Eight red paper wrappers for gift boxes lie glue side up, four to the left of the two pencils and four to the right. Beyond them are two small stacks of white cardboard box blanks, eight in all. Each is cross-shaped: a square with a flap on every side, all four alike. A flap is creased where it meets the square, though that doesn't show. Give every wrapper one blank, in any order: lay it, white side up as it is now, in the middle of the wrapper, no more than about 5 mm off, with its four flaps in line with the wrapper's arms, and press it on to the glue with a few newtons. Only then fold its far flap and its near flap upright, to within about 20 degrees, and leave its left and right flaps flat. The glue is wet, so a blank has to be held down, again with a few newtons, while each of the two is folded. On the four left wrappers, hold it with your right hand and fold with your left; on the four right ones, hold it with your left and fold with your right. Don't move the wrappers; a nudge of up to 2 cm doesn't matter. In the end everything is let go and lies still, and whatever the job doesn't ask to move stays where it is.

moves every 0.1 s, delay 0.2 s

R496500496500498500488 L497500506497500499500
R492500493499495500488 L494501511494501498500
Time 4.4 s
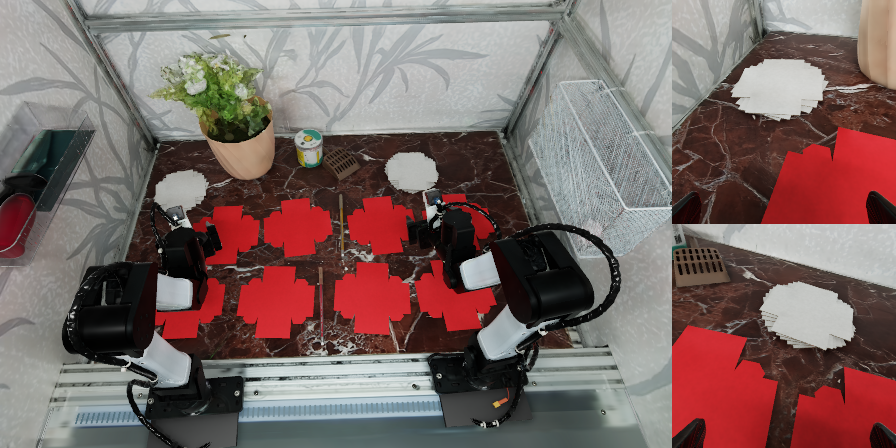C558 R551703388483540590596487524092 L399701376464539585593505537092

R484499484498489499483 L487500526487502495494
R475497476498483499489 L481500537481503492494
R461494465497475499482 L476504545473504489493
R452495458496469499488 L477515545465506487500
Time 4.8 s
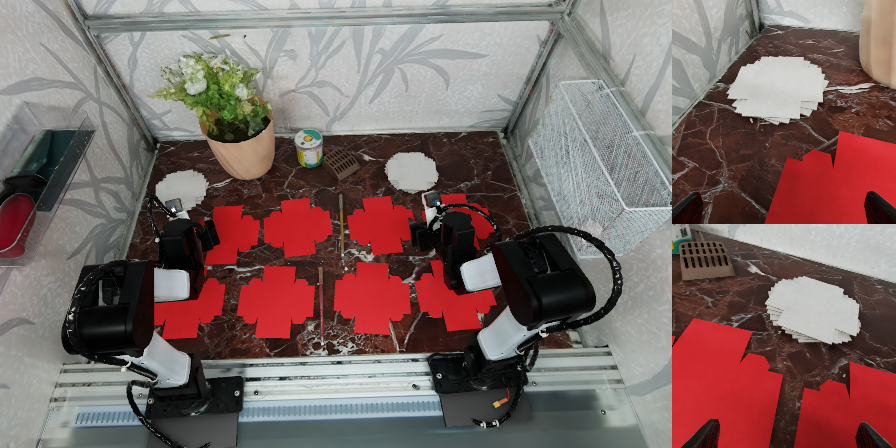C558 R550703386480541589595488527074 L397700382465544583593505536088

R441498446494461498482 L478531539459508485494
R434501436492455497488 L480541533456508484500
R427504425490449496483 L485550522458508485495
R424505419488446496488 L489552514461508486500
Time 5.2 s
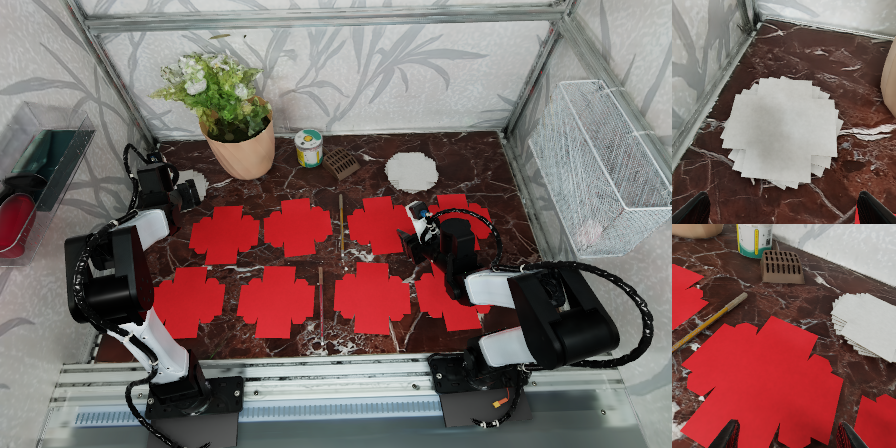C558 R535699374455542578583488554051 L386696404473565571594503534081

R430505423488449496482 L496550500469507489500
R437500431490453497488 L499544493476505492500
R450497444493461498483 L503533485484504494500
R460498452493467498488 L503521488490503497500
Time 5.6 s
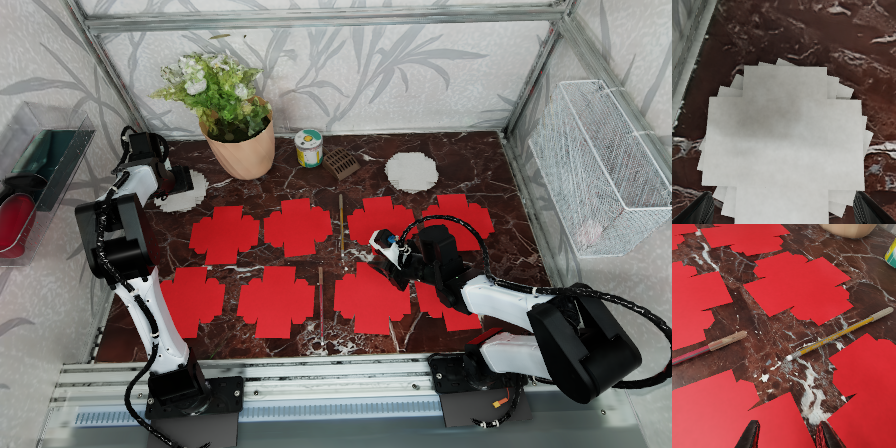C558 R513700352424551542544493589029 L380708414485585550596501528077

R472499464495476499486 L501510493495502498500
R478497472496481500491 L498506496497501499500
R487496482498488500495 L498505497
R492495489499492501500 L498505498
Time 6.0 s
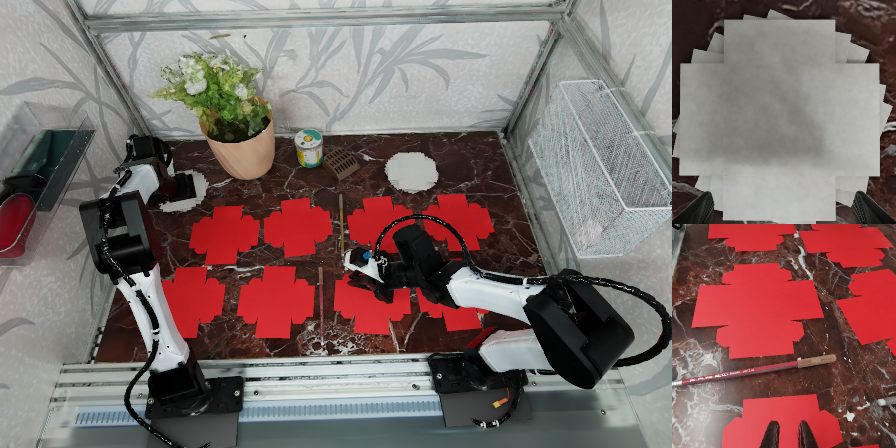C558 R500700339417554513515498599008 L381714412489590542596500526077

R495494494500495501500 L498505498
R496494496500496501500 L497505498
R496494497500496502500 L497504499
R496494497500497502500 L498502499
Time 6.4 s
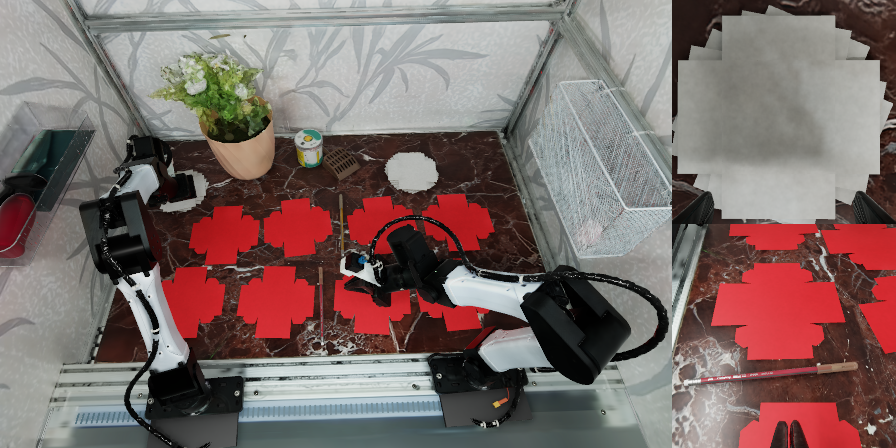C558 R499701336417555508509500600002 L381714411489591541597500526077

R496495497500497502500
R498497498
R498498499
hold
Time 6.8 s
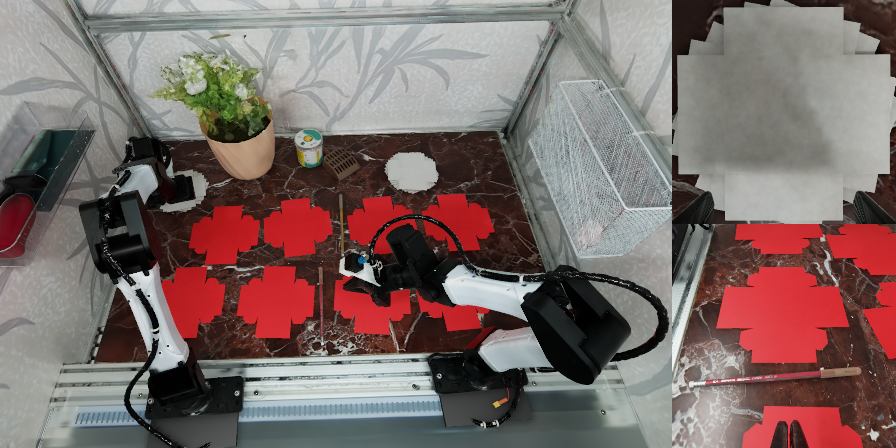C558 R498699335416554506507500600002 L380715411490591539597500526077

hold
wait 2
L501502500500500500509
L501504500499500500509
L501508499499500500506
